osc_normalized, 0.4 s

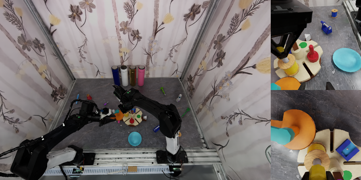R 286 0 145, 21 15 -97, 61 -79 2, 20. L 210 78 161, 10 -92 -39, -99 -7 -8, 25. Camera -141 -59 877, 64 -1 -77, -2 -100 0

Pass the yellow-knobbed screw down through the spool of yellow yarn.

[-0.003, -0.012, -0.038, 0.000, 0.000, 0.000, 1.00, 0.000, 0.000, 0.000, 0.000, 0.000, 0.000, 0.49]
